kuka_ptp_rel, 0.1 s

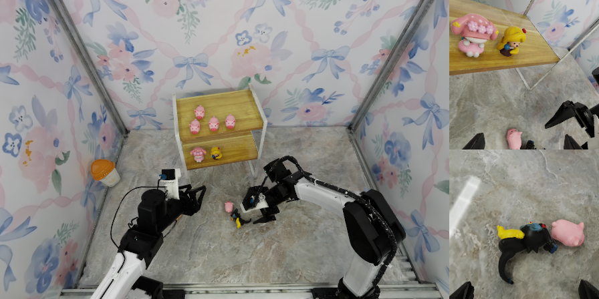R joints 30 105 68 -35 -37 -78, 279 -24 72, -11 64 -76, 92 35 17, 84. L joints -16 48 31 -1 16 -24, 292 166 222, 78 -54 -32, -36 -80 47, 65. Camera -79 63 907, 61 1 -79, -1 -100 -2

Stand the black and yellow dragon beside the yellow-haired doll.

R: GRIP(84.3)
L: PTP_REL {A1 -0.10, A2 0.04, A3 0.13, A4 -0.13, A5 -0.09, A6 -0.03}
L: GRIP(65.2)
